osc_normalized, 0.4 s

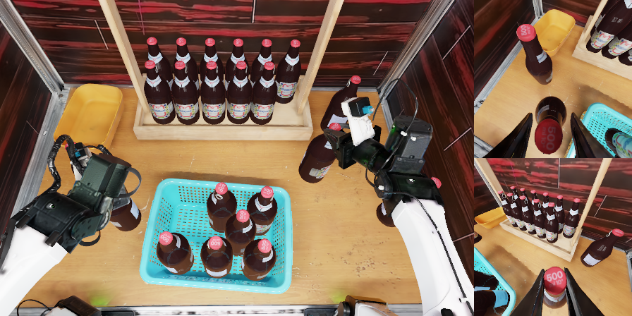R 392 -260 272, 80 43 -42, 48 -88 1, 29. L 272 262 213, 59 27 -76, 44 -90 1, 56. Camera -7 -12 867, 48 -4 -88, -1 -100 3

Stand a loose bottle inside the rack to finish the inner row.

[0.283, 0.014, 0.187, 0.012, -0.045, -0.393, 1.00, -0.100, -0.044, 0.206, 0.016, -0.013, -0.010, -0.19]
